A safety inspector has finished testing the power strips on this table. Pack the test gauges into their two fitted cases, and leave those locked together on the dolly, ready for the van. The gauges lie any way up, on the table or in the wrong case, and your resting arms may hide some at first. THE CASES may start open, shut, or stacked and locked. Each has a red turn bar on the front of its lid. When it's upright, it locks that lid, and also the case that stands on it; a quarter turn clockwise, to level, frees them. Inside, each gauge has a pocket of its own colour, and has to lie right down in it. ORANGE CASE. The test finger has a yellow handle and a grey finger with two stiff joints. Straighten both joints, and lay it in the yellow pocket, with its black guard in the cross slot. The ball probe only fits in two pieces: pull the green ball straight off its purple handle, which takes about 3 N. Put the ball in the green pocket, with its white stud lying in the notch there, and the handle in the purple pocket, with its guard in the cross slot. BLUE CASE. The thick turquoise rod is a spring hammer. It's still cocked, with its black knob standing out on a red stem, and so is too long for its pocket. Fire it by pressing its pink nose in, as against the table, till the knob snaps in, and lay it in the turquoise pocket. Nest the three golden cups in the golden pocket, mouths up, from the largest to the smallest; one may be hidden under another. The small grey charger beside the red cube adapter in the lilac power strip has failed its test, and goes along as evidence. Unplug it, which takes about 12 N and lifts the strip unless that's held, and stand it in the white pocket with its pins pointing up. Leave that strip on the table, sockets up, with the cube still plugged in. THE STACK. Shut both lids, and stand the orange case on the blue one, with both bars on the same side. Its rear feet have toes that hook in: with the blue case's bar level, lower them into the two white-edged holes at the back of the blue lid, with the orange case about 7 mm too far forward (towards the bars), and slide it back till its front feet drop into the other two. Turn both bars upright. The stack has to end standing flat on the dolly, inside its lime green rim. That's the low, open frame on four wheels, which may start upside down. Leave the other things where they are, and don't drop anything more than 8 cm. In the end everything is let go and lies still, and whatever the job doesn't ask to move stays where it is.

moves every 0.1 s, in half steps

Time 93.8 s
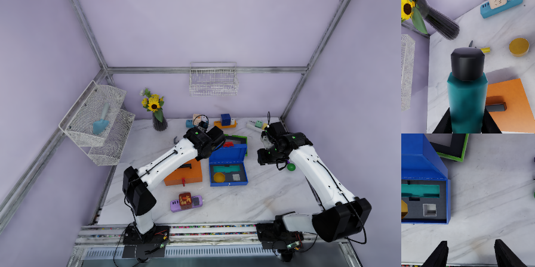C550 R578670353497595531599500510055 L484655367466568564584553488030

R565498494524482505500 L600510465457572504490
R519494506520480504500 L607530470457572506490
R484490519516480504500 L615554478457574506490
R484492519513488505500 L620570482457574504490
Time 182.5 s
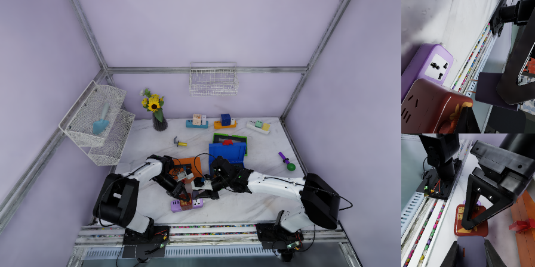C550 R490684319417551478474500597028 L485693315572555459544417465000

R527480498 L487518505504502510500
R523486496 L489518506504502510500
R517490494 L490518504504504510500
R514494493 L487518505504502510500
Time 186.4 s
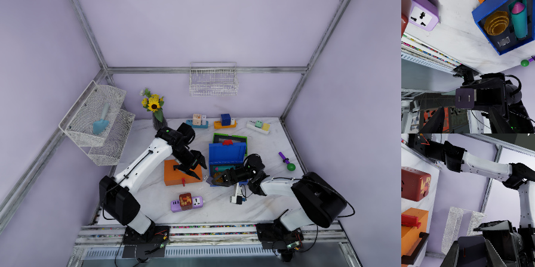C550 R509667324405502470506404474028 L499663334558579479554483583050

R496504509 L503482499
R497506507 L503488499
R498504506 L502492496
R498502504 L502494496
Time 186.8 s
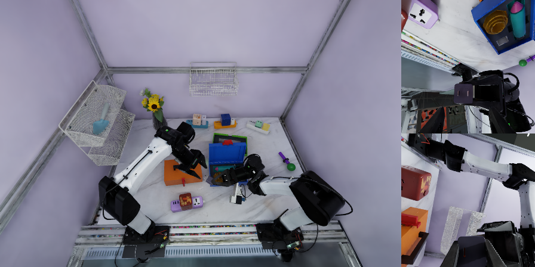C550 R509667324405502470507404473028 L499662334558578479553483583050

R498502504 L502494496
R498502504 L501494498
L501496498
L500496500
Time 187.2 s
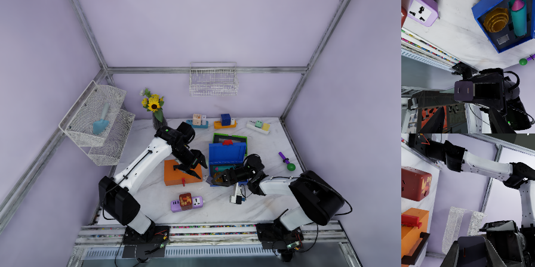C550 R509667324405502470506403475028 L500662333559578478553483583050

hold
hold
hold
hold
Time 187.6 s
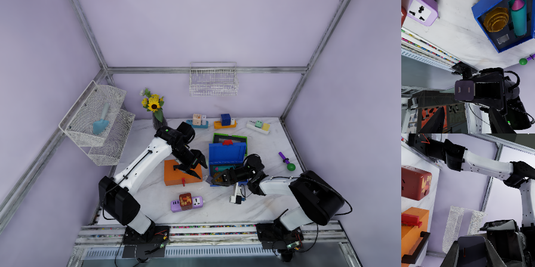C550 R509667325404502471506403475028 L500661333559578479553483583050

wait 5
L512514492
L521524487
L526534483
L522536488
L520534498497494503500
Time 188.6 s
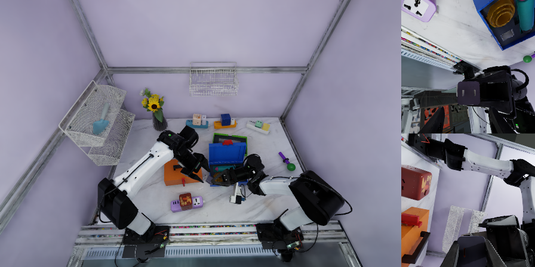C550 R509667325404502471506403475028 L503664330560577478554482582050

L516532504498494504500
L514532502498494504500
L513532501
L511532500
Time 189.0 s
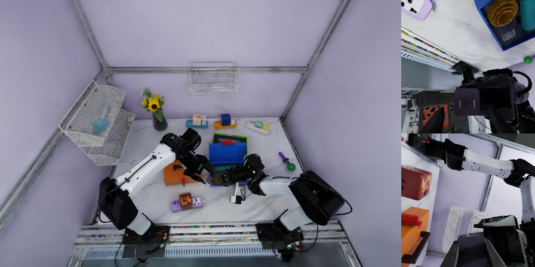C550 R509667325404502471506403475028 L505666329560577478553482583050

L510530502
L510530502
L506526502
L503522503
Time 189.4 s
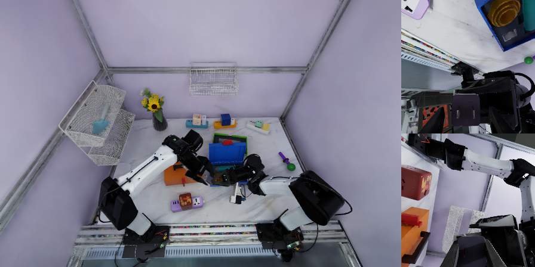C550 R509667325404502471506403475028 L507668329560576478553482583050

L498518504
L498518504
L497518503
L497518503
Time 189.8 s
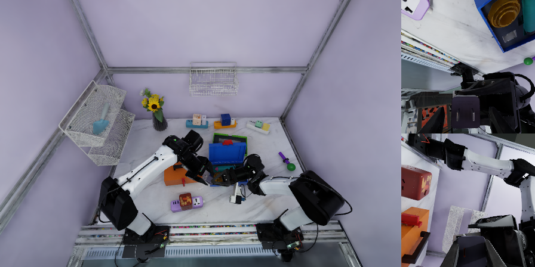C550 R509667325404502471506403475028 L507669329560577478553483583050

L497516501
L499510502
L500506500
hold
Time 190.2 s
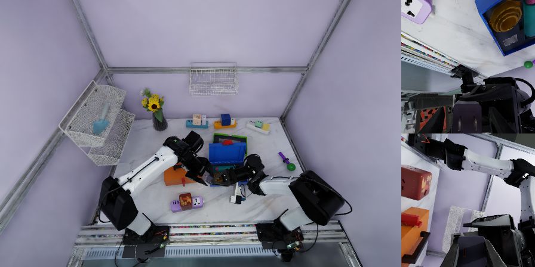C550 R509667325404502471506403475028 L507670329559578479552483584050

hold
hold
hold
hold
